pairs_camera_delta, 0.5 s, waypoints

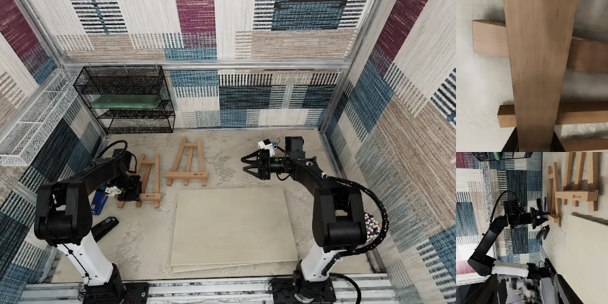R 66 47 833, -97 1 25, 19 66 73, 55. L -371 183 941, 9 56 82, 0 -82 57, 23. Camera 879, -1 -63 -78

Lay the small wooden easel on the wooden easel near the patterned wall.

R: position x=+0 y=+0 z=+0 rotation rx=-0.1 ry=+0.1 rz=+0.0 grip=+1 | L: position x=+18 y=-46 z=-47 rotation rx=-0.1 ry=+0.1 rz=+1.5 grip=-23
